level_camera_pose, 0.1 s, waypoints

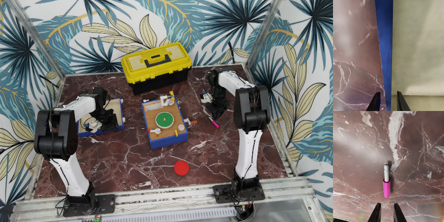R 235 829 505, 6 97 -25, 84 9 54, 19. L -263 853 464, 26 96 4, -21 2 98, 24. Camera 882, -1 84 55, 100 1 0
R559707376506597475584509554019 L434713366526596504479502598024

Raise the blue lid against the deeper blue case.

R559707376507596474583509555018 L434713366526596504480501598004
